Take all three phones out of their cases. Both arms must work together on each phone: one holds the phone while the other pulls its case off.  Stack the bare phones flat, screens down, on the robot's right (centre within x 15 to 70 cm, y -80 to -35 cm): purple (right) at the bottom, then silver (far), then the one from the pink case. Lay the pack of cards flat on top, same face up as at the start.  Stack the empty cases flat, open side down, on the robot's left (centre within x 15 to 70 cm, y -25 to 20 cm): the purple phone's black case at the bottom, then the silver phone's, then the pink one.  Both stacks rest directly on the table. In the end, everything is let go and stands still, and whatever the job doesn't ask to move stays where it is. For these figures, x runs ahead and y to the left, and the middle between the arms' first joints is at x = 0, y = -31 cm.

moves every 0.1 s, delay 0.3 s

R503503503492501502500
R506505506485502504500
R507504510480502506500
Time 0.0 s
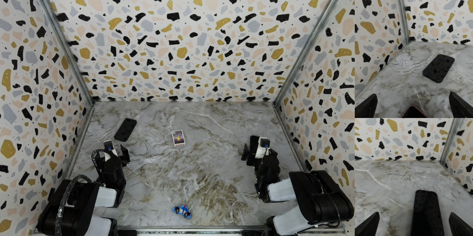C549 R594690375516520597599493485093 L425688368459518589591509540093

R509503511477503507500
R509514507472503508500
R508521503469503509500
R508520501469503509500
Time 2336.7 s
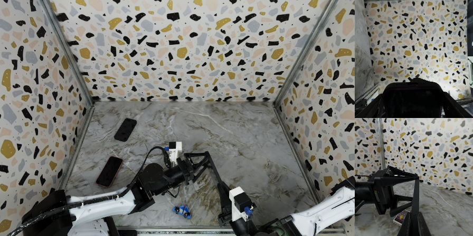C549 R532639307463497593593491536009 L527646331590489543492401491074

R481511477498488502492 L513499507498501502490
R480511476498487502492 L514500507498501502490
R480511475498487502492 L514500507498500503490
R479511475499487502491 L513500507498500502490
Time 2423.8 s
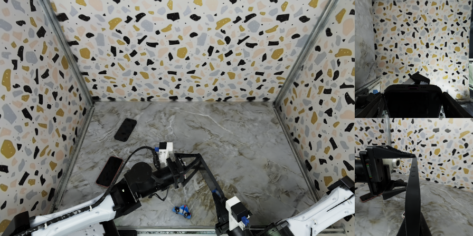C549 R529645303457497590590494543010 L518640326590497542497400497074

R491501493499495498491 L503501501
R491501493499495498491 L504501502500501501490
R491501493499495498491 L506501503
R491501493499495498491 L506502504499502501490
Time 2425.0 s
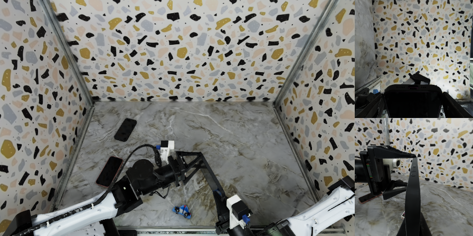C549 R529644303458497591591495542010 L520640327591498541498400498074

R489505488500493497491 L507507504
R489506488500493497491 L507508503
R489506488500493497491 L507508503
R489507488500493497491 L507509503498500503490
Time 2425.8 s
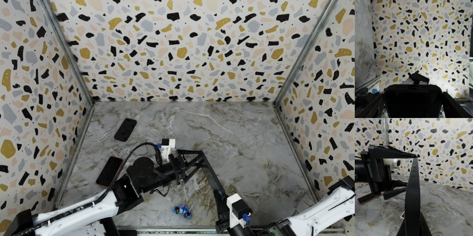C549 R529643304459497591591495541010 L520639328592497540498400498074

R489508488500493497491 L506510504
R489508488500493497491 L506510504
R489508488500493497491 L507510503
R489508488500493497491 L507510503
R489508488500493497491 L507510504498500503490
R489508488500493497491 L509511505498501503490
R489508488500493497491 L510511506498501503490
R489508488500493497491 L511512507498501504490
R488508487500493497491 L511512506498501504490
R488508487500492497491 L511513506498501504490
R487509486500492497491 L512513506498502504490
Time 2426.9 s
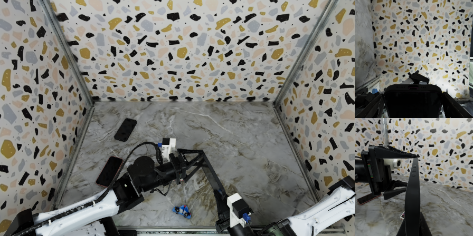C549 R530643304459497591591495541010 L521638328592498539498400498074

R487509486500492497491 L512514506497502505490
R487509486500492497491 L511514505497501505490
R486509485500491497490 L510515504498501504490
R486510484500491496490 L509515503498501504490
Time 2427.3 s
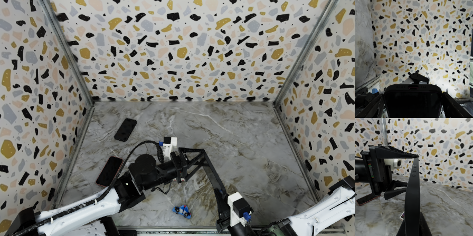C549 R530643305460497592592496540011 L522638329592498538499400498074

R486510484500491496490 L509515503498501504490
R486510484500491496490 L509515503498501504490
R486510484500491496490 L509515503498501504490
R486510484500491496490 L509514504498500504490
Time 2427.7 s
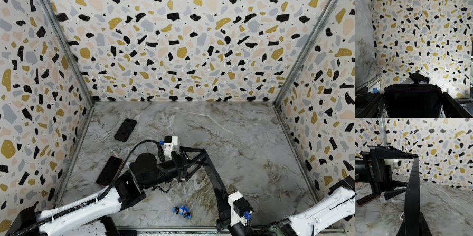C549 R530642305460497592592496540011 L522638329592499538499400499074

R486509484500491496490 L509514504498500504490
R486509484500491496490 L509514503498500504490
R486509484500491496490 L509513503498501503490
R486508484500491495490 L508513503498501503490
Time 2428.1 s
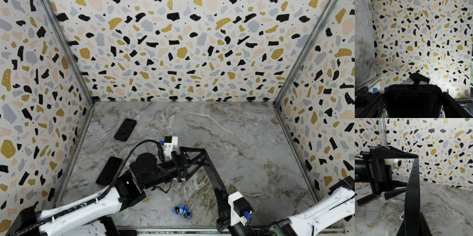C549 R530643305460497592592497540011 L522638329593499538500400499074

R485508484501491495490 L508513503498501503490
R485507484501491495490 L508512503498500503490
R485507484501491495490 L508512503498500503490
R485507484501491495490 L508512503498500503490
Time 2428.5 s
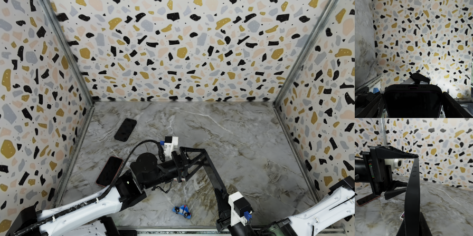C549 R530643305460497592592497540011 L522639330593500538500400499074

R485507484501491495490 L508512503498501503490
R485508484501491495490 L508513502498501503490
R485508484500491495490 L508513502498501503490
R485509484500491495490 L508514503498500503490
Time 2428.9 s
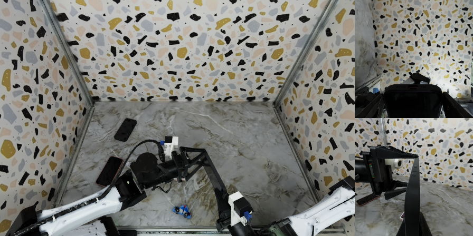C549 R530643305460497592592497540011 L522639330593499538500400499074

R485509484500491496490 L508514503498500503490
R486509484500491495490 L509514503498501504490
R485508484501491495490 L510514504498501504490
R485507484501491495490 L511514504498502504490
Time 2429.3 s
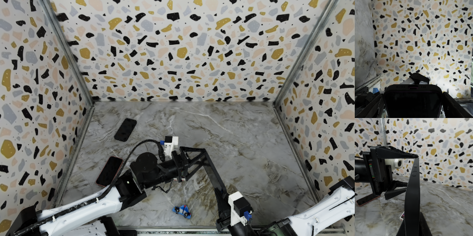C549 R530643305460497592592497540011 L522639330593499538500400499074

R485507484501491495490 L512514505498502504490
R485507483501491495490 L513514506497502504490
R484507483501491495490 L514515506497502505490
R484508482501490495490 L513515505497502505490
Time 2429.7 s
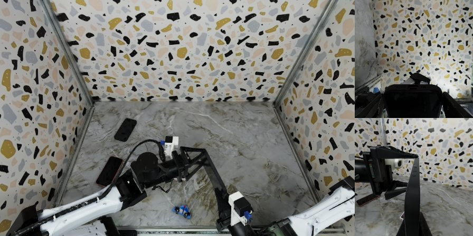C549 R530643305460497592592497539011 L523639330593500538500400499074

R484508482501490495490 L512516504497501505490
R483509481501490494490 L511517503497501504490
R483510481501490494490 L511518503497501504490
R483510481501490495490 L511518503497501504490
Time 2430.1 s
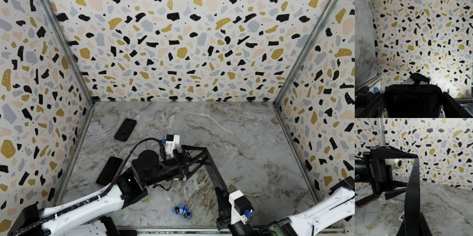C549 R531643306461497592592498538011 L523638331593500536501400499074

R483510481501490495490 L511518503497501504490
R483510481501490495490 L511518503497501504490
R483510481501490494490 L511518503497501504490
R483510481501490494490 L511518503497501504490
R483510481501490495490 L511518503497501504490
R483510481501490495490 L511518503497501504490
R484510481501490494490 L511518503497501504490
R484510481501490495490 L511518503497501504490
R483510481501490495490 L500500500500500500490
R483510481501490494490
R484510481501490494490
R485510481501490494490 L503504502
R485510482501490494490 L503503502
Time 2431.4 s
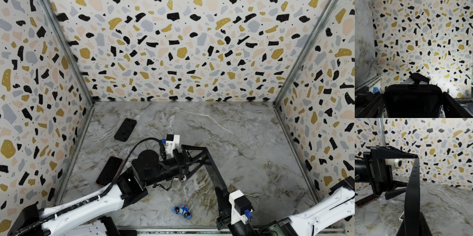C549 R531642306461497592592498539011 L523638331593500537501400499074

R485510482501490494490 L503503502
R485509482501490494490 L503502502
R485509482501490494490 L503503502
R485509482502490493490 L504502502
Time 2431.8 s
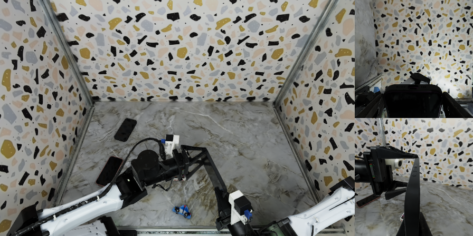C549 R530643306461497592592499539011 L523638330593501537501400500074

R485508482502490493490 L504502502
R485508482502490493490 L504502502
R485508482502490493490 L500503499500499499490
R485509482502490493490 L496504496501498498490
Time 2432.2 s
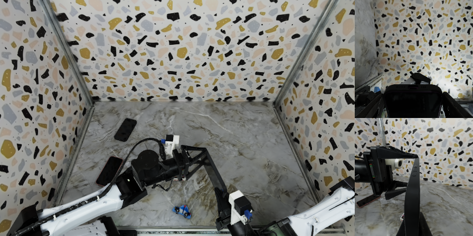C549 R530643306461497592592499539011 L523639330593502537502400500074

R485509482502490493490 L493507494501496498490
R486510483501491494490 L491509492501495497490
R488510485501492494490 L490510493501495497490
R490509488501493495490 L490511494501495497490
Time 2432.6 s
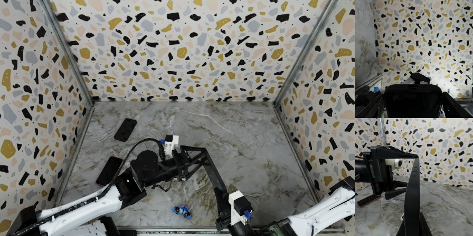C549 R530642305460497592592498540011 L522638330593501537501400500074

R491508491501494496490 L490510494501495498490
R493506493500495496490 L491509495501495498490
R495505495500496497490 L491508497500495498490
R496504497500497497490 L492508497500496498490
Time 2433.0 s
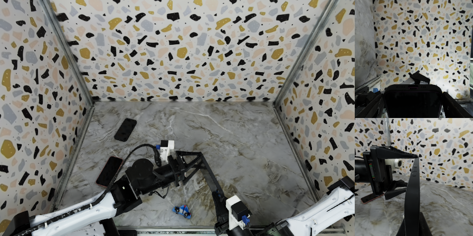C549 R528644302457497590590496543011 L519639327591498541499400499074

R497503499500497497490 L491508497501496498490
R497502500500498497490 L490507497501496497490
R498501501500499497490 L492506498501496498490
L494504500501497498490
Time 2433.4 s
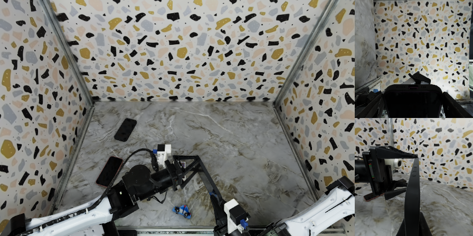C549 R527645301454497589589495545011 L517641325590497544498400498074

R501499502 L496503501
L497504500
L497505500
L497505500
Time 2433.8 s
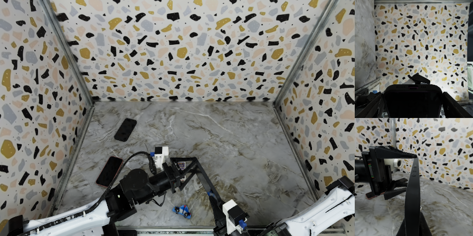C549 R526645300452498588588493547011 L515641324589496546496400498074

L498504500
R502499501 L499502500
R502498501
R502498501
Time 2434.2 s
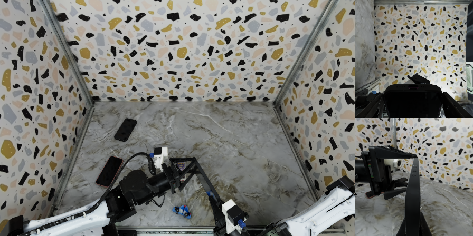C549 R526646300452499588588492548011 L515642324588495547495400498074

R502498501
R502498501
R501498501
R501498501
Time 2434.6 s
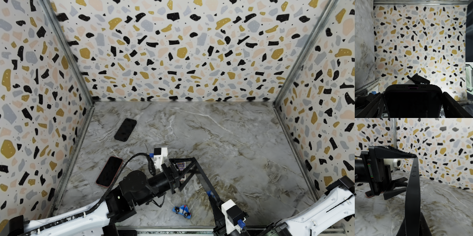C549 R526646300452499588587492548011 L515642324588494547495400498074

R501498501
hold
hold
hold
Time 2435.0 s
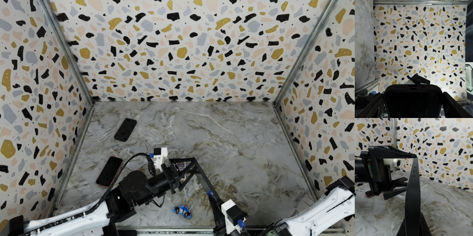C549 R526646300452499588587492548011 L515642324588494547494400498074

L500502500501500501514
L500502500501500501512
L500502500500500501511
R502496501499502504491 L500497500
R504493502499503507491 L500495500498500497500
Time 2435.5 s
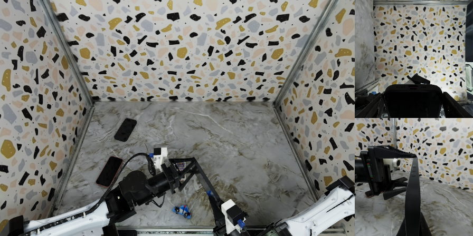C549 R525646300452500587587490548010 L515642324588495547496400497080

R504493503499503507491 L500494500498500497500
R504493503499503507491 L500494500498500497500
R504493502499503507491 L500494500499500497500
R505495502500503505491 L500494500
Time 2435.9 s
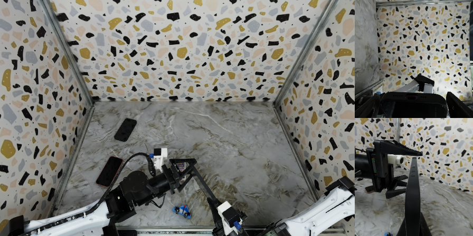C549 R524647300450501586586486550010 L515644324588497547498400496085

R505497503500503503491 L500494500
R506499503501503501491 L500496500
R506500503501503500491 L500497500
R505500503502503500491 L500497500
